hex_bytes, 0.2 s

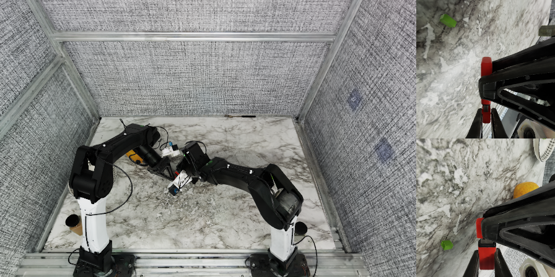R -116 785 473, -57 72 39, -62 -69 37, 16. L -152 785 441, 61 70 -36, 60 -71 -36, 7. Camera 893, 0 77 64, 100 0 0

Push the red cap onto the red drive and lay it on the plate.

8A07F880880986D7F5FFF84F8017ED7FE84E84EFFF
